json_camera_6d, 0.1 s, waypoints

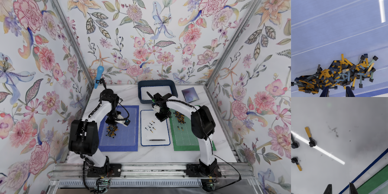R 124 172 917, 0 65 76, 81 -45 38, 20. L -210 186 863, -1 64 76, -33 72 -61, 21. Camera 873, 1 -64 -76
{"right": {"position": [0.124, 0.172, 0.917], "rotation": [-0.591, -0.611, 0.526, 0.807, -0.449, 0.384], "gripper": 0.020}, "left": {"position": [-0.210, 0.186, 0.863], "rotation": [0.945, 0.253, -0.205, -0.326, 0.722, -0.611], "gripper": 0.021}}

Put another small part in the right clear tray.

{"right": {"position": [0.079, 0.171, 0.924], "rotation": [-0.680, -0.551, 0.483, 0.733, -0.522, 0.437], "gripper": 0.021}, "left": {"position": [-0.211, 0.187, 0.863], "rotation": [0.943, 0.259, -0.209, -0.333, 0.721, -0.608], "gripper": 0.021}}
